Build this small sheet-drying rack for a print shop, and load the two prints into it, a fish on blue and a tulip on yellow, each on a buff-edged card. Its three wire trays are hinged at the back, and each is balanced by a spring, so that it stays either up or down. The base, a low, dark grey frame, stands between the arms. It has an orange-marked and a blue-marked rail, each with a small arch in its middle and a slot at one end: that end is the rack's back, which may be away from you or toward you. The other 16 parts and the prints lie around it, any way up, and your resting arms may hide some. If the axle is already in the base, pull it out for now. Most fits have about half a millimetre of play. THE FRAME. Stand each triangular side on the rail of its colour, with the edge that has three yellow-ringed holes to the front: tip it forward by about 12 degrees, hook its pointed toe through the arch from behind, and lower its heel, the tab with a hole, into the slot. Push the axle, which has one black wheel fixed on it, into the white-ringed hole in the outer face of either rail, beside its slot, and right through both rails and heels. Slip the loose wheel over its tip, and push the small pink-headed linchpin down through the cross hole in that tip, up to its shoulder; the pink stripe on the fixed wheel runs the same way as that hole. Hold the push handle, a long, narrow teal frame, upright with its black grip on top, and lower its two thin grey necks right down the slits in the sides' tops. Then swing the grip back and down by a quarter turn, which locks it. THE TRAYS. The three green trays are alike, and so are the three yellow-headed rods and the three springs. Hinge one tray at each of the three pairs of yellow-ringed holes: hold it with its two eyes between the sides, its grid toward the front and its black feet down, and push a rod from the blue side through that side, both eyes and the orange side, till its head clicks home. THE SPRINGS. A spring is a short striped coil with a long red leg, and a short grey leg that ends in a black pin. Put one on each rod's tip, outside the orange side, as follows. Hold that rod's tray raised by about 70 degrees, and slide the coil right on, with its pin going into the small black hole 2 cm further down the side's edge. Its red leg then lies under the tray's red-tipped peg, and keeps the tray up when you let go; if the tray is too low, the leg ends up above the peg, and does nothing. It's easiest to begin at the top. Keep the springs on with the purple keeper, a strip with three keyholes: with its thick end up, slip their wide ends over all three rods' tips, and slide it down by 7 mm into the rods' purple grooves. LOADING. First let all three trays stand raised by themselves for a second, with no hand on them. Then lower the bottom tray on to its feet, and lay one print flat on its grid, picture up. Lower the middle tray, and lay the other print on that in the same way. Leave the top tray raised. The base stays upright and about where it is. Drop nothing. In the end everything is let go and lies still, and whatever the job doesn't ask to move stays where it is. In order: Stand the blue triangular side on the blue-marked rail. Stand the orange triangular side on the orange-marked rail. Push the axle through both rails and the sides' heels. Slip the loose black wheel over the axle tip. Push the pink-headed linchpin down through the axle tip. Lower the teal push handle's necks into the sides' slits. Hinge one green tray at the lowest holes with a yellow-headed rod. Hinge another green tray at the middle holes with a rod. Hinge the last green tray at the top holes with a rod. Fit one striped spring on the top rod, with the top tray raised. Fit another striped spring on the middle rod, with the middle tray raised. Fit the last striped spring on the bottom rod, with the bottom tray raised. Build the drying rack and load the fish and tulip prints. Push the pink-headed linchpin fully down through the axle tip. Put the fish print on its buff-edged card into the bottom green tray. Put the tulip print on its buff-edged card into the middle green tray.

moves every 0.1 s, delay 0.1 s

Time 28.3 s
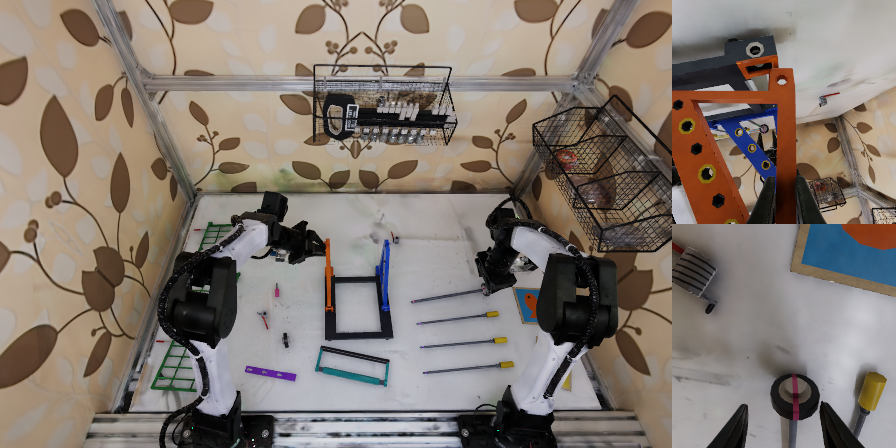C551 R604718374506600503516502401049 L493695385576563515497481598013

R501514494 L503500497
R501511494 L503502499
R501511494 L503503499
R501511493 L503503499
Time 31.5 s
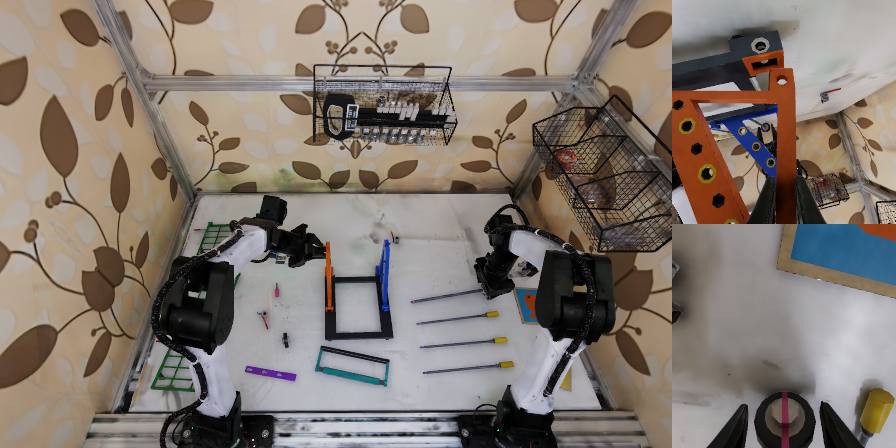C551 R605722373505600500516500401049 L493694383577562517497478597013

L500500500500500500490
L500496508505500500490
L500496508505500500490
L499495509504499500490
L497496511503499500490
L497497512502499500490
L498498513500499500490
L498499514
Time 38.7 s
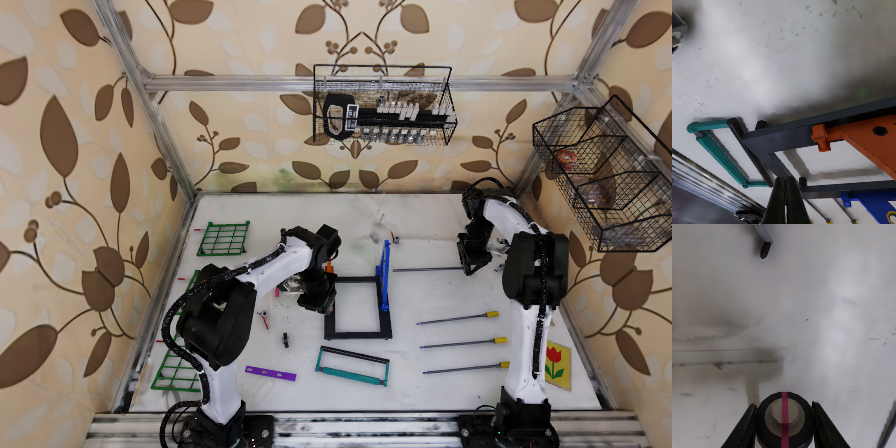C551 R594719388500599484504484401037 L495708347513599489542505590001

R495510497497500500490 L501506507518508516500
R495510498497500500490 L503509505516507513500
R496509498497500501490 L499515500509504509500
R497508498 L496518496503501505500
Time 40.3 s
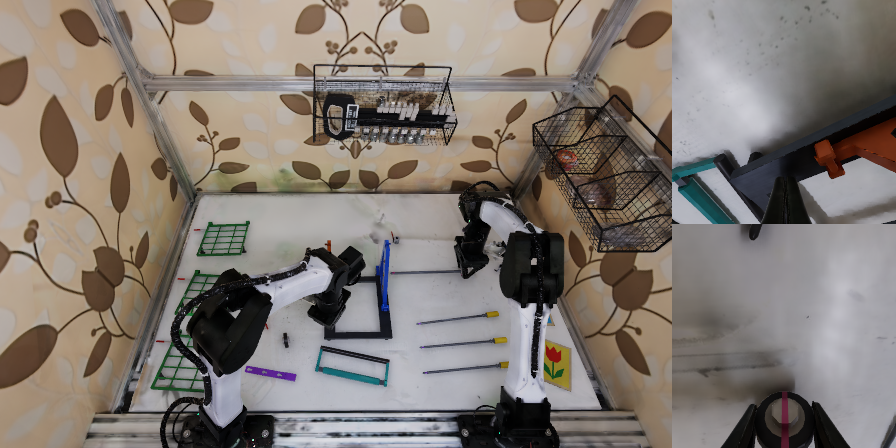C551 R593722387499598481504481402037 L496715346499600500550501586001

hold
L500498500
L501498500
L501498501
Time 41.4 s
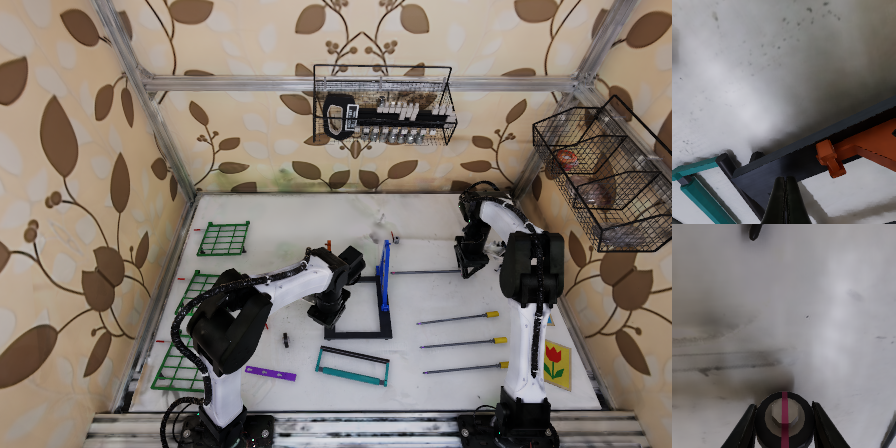C551 R593721387499598481504481402037 L495715346499600499550501587001

L502510501
L500512500
L498513499
L498514498
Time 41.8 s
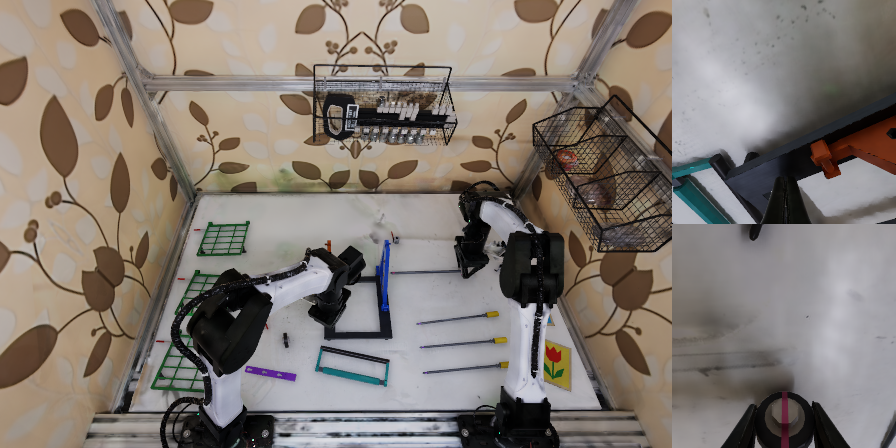C551 R593721387499598481504481402037 L496716346500600501550500587001

L499513499
L499513498
L499512498
L499512498
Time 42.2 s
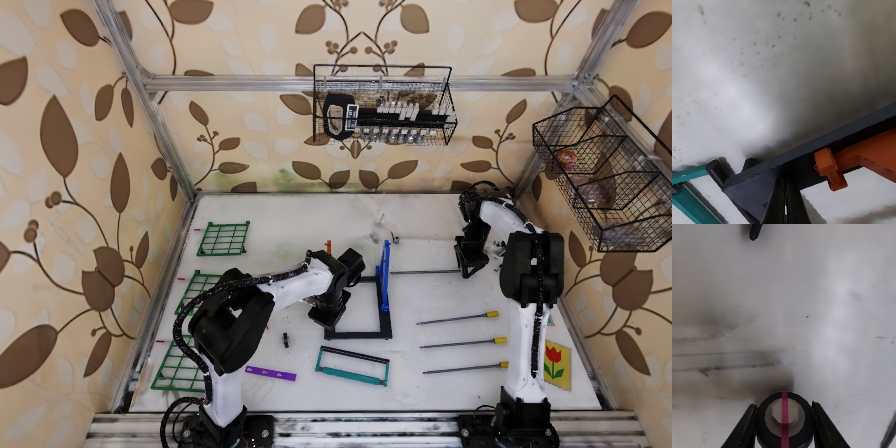C551 R593721387499598481504481402037 L496717346500600501550499587001

L499515499
L499518498
L498520498
L498520497
L498522497
L498524497
L498526497
L498528497
L498529497
L497531497
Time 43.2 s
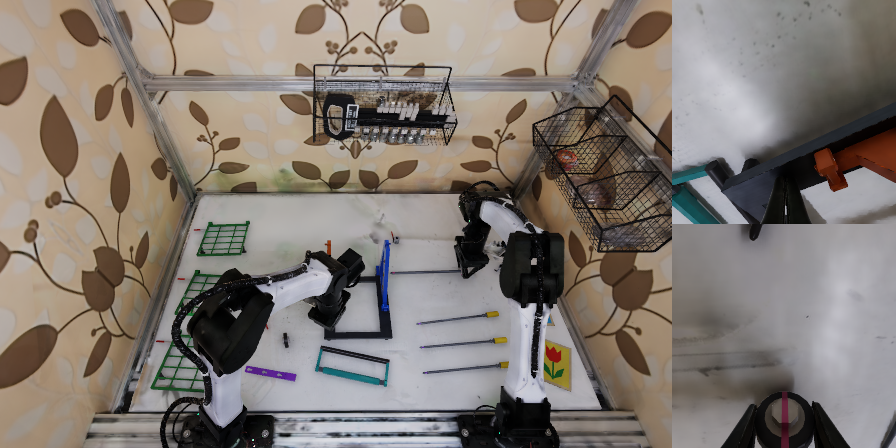C551 R593721387499598481504481402037 L496717346500600501549499587001

L497532498
L498533498498500502500
L498533497497500502500
L498534497497500502500
L498535497497500502500
R498499500500501500490 L498536497497500502500
R496500500500503501490 L498537497497500502500
R494500500500503501490 L498537497497500502500
R492500499500503501490 L498538497497500502500
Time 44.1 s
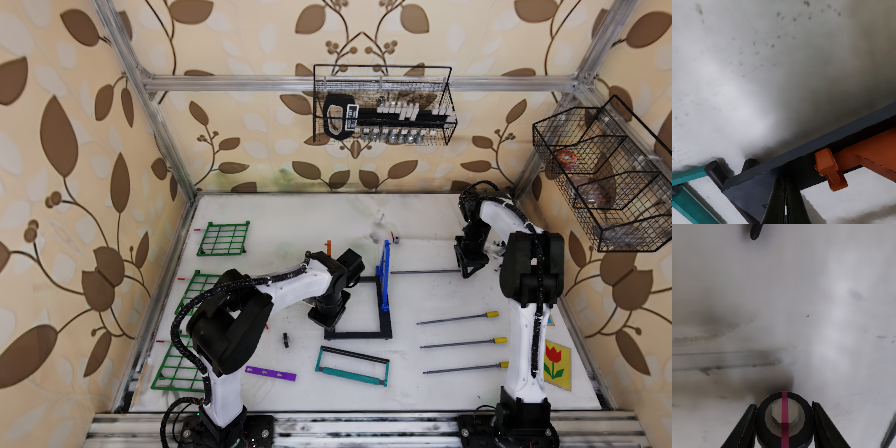C551 R592721387499598481503481402037 L496717346501600502549498587001

R491500499 L498538497497500502500
R491500499 L498538497497500502500
R492500499 L498539497497500502500
R495500499 L498539497497500502500
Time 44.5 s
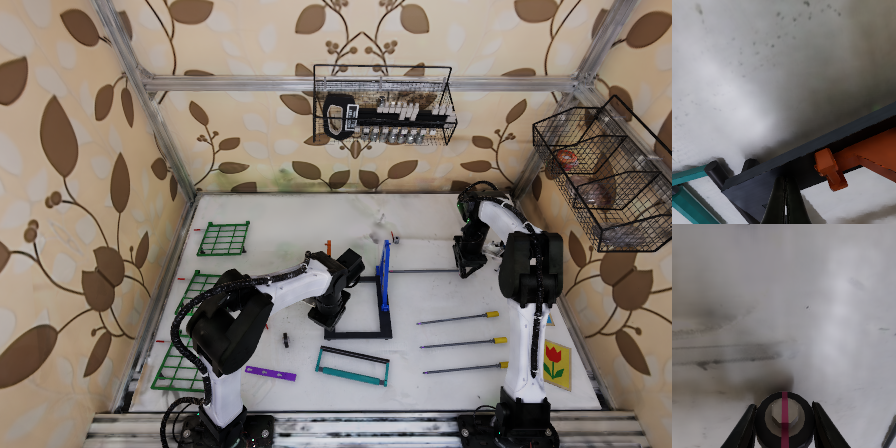C551 R591721387498598481502481402037 L496717346501600502549498587001

R496500499 L498539497497500502500
R497500499 L498539497497500502500
R497500499 L498540497497500502500
R497500499 L498540497497500502500
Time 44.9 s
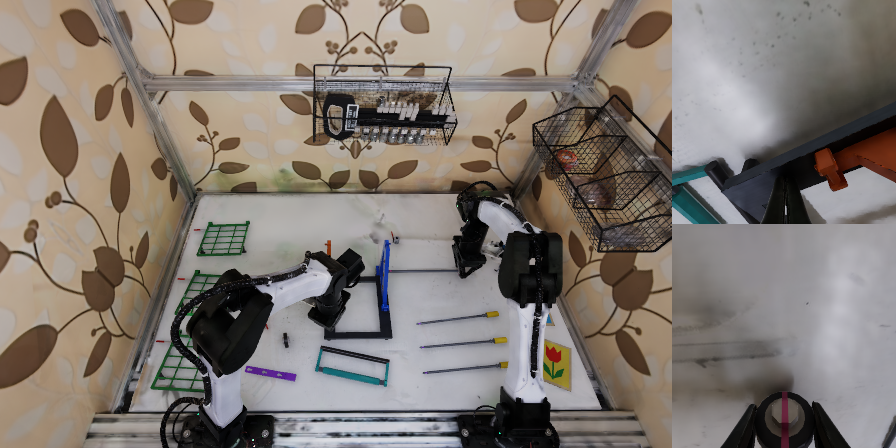C551 R591721387498598481501481402037 L496717346501600502549498587001

R497500499 L498540497497500502500
L498540497497500502500
L498540497497500502500
L498540497497500502500
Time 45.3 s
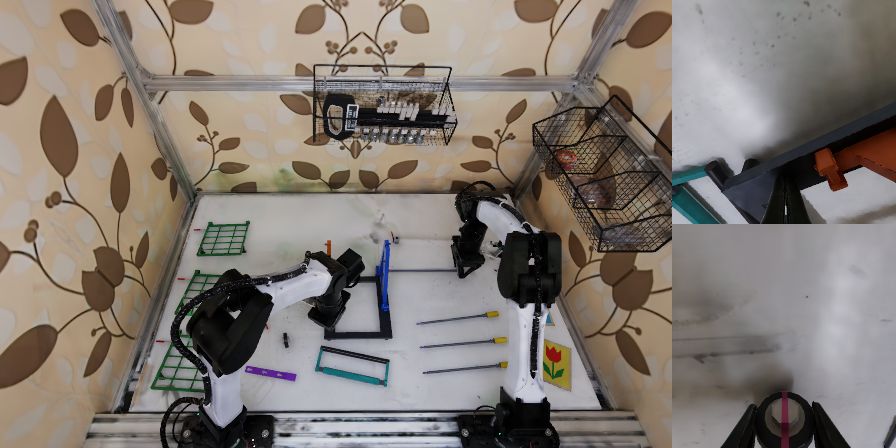C551 R590721387498598481501481402037 L496717346501600502549498587001

L498540497497500502500
L498540497498500502500
L498540497498500502500
L498540497497500502500
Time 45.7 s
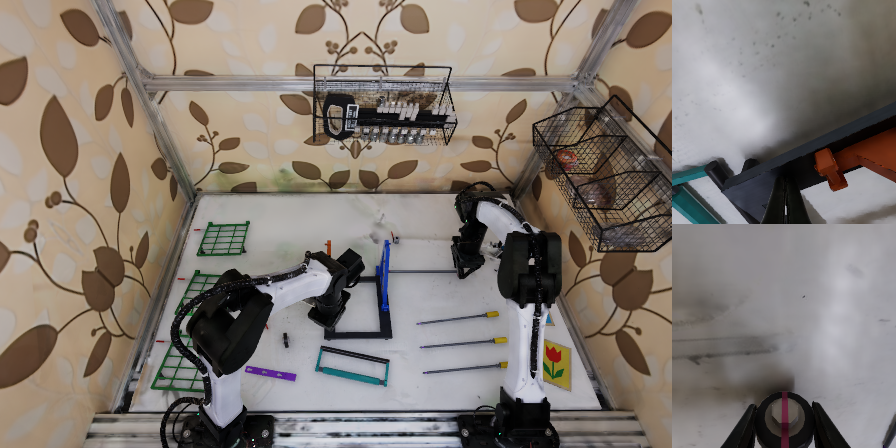C551 R590721387498598481501481402037 L496717346501600502549498587001

L498540497497500502500
L498539497497500502500
L498539497497500502500
L498539497497500502500
R500500500500500499490 L498539497497500502500
R498500500 L498538497497500502500
R497500500 L498538497497500502500
R496500500 L498538497497500502500
R496500500 L498538497497500502500
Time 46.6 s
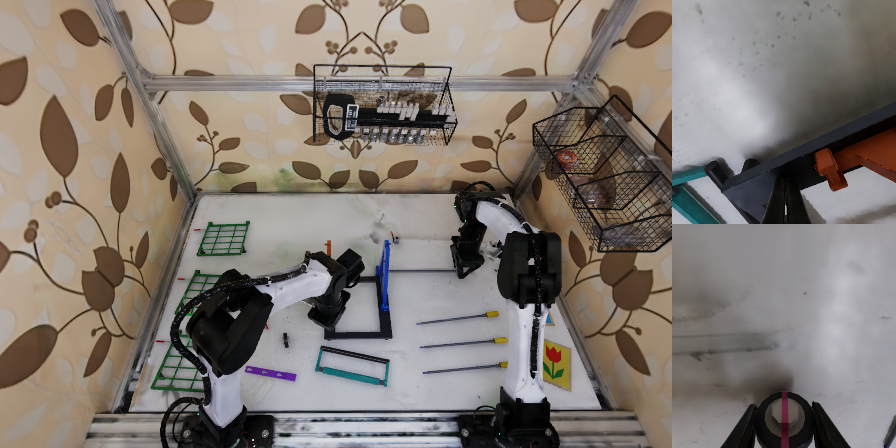C551 R589721387498598481501481402037 L496717346501600502549498587001

R497500500 L498538497497500502500
R497500500 L498538497497500502500
R497500500 L498538497497500502500
R496500500 L498538497497500502500
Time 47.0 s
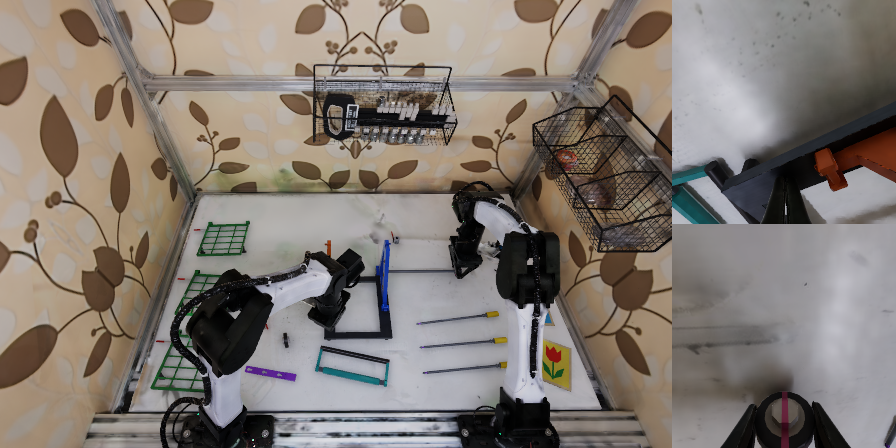C551 R588721387498598481501481402037 L496717346501600502549498587001

R495500500 L498538497497500502500
R494500500 L498538497497500502500
R494500500 L498538497497500502500
R493500501 L498538497497500502500
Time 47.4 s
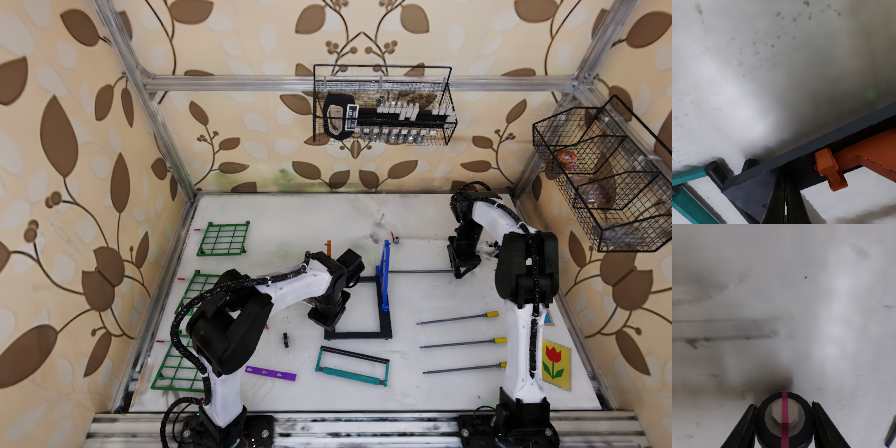C551 R586721387499598481501481402037 L496717346501600502549498587001

R493500501 L498538497497500502500
R493500501 L498538497497500502500
R492500501 L498538497497500502500
R491499501 L498538497497500502500
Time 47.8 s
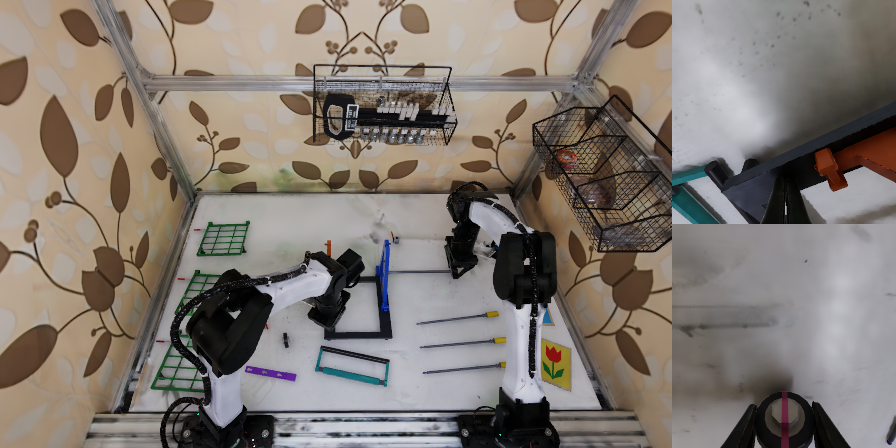C551 R585721386499598481501481402037 L496717346501600502549498587001

R490500502 L498538497497500502500
R490500502 L498538497497500502500
R493500502 L498538497497500502500
R496500502 L498538497497500502500
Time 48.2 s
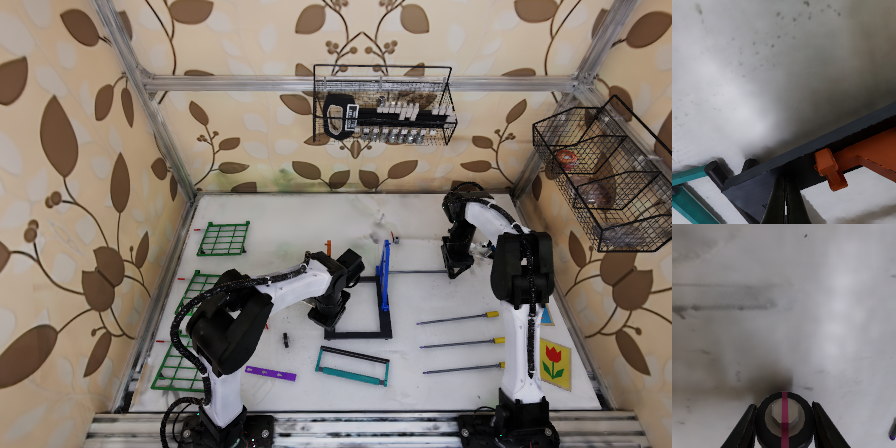C551 R582721386499598481501481402037 L496717346501600502549498587001

R498500502 L498538497497500502500
R499500502 L498538497497500502500
R499500502 L498538497497500502500
R499500502 L498538497497500502500
L498538497497500502500
L498538497497500502500
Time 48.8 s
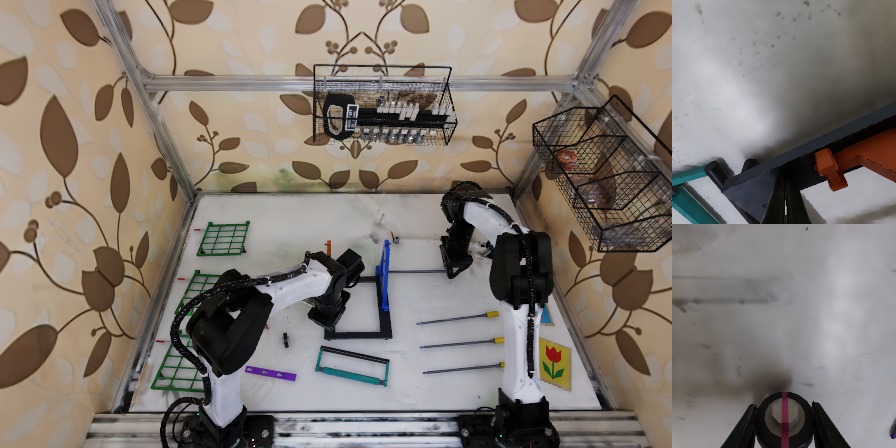C551 R582721387500598482501482402037 L496717346501600502549498587001

L498538497497500502500
R500502500 L498538497497500502500
R500502501 L498538497497500502500
R500502501 L498539497497500502500
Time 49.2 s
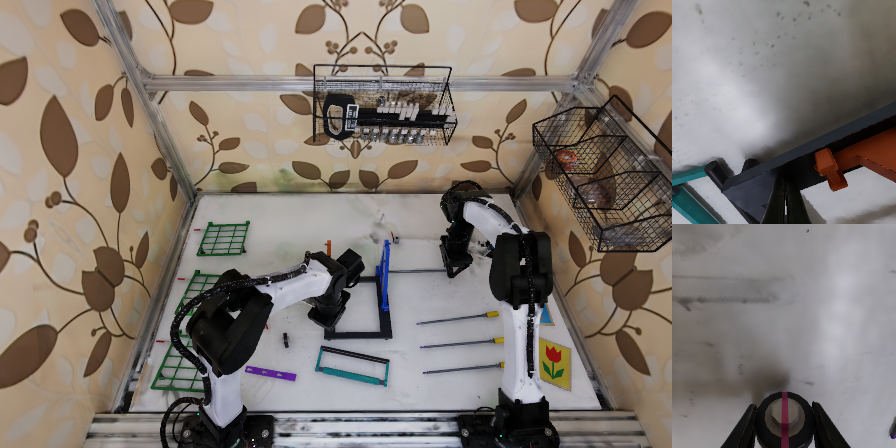C551 R582720387500598482501482402037 L496717346501600502549498587001

R500502501 L498539497497500502500
R500502500 L498539497497500502500
R499502500 L498539497497500502500
R499502500 L498539497497500502500
R499502500 L498539497497500502500
R499502500 L498539497497500502500
R499502500 L498539497497500502500
R499502500 L498539497497500502500
R499502500 L498539497497500502500
R499502500 L498539497497500502500
R499502500 L498539497497500502500
R499502500 L498539497497500502500
R499502500 L498539497497500502500
L498539497497500502500
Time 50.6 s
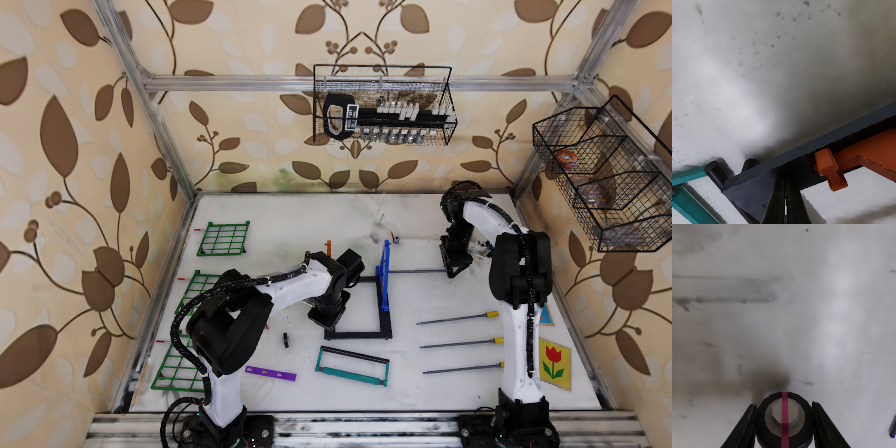C551 R582721387499598481501481402037 L496717346501600502549498587001

L498540497497500502500
L498539497497500502500
L498539497497500502500
R498502501500500499509 L498539497497500502500
R496503500 L498539497497500502500
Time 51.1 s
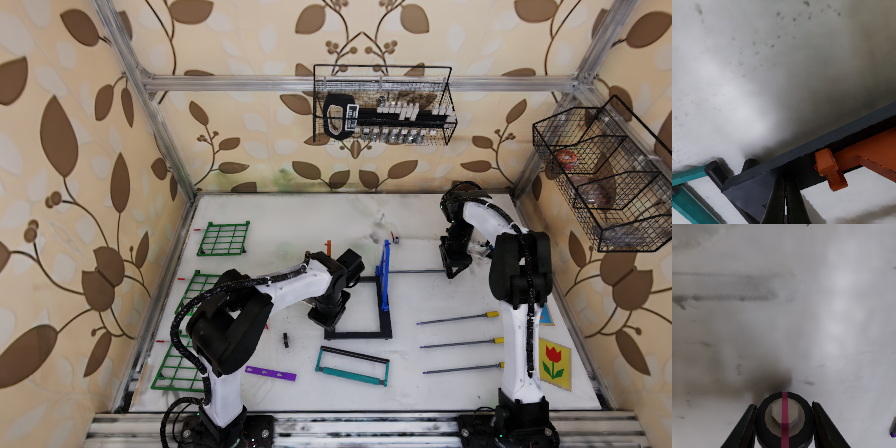C551 R581721387499598481501481402037 L496717346501600502549498587001

R496504500 L498539497497500502500
R495504500 L498539497497500502500
R494503499 L498539497497500502500
R494503499499499497500 L498539497497500502500
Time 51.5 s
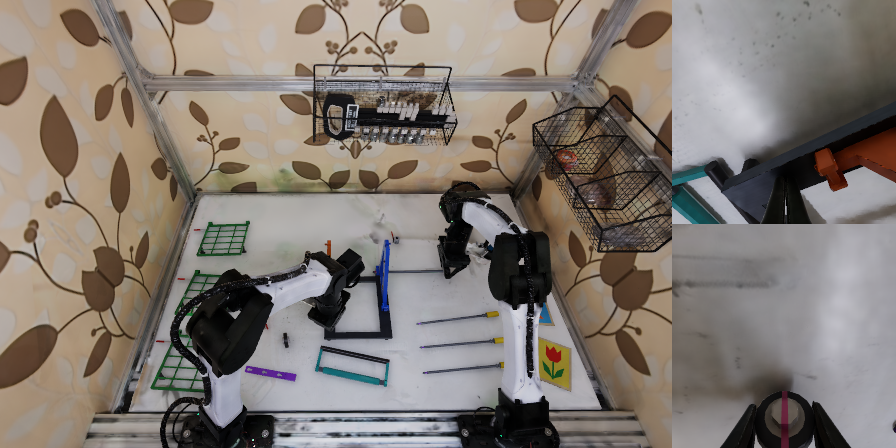C551 R579721387496598481501481402038 L496717346501600502549498587001

R494502499499499497500 L498539497497500502500
R494502498499499497500 L498539497497500502500
R496501499499499496500 L498539497497500502500
R496500499500498496500 L498539497497500502500
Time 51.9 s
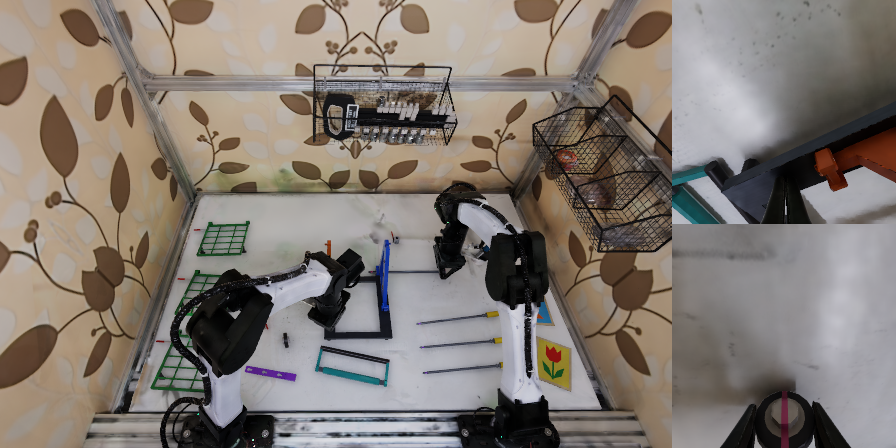C551 R576722386496598481500481402038 L496717346501600502549498587001

R496500499500498496500 L498539497497500502500
R497500500500498496500 L498539497497500502500
R496500500499498496500 L498539497497500502500
R495500500499498496500 L498539497497500502500
